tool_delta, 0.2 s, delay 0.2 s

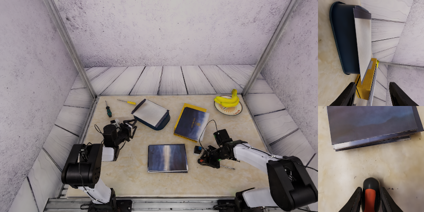R 224 851 349, -51 86 9, 19 1 98, 29. L -154 755 528, 54 22 81, 12 -98 19, 49. Camera 880, -1 75 66, 100 2 0

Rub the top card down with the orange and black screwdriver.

R499498501500499499527 L500500500500500500501
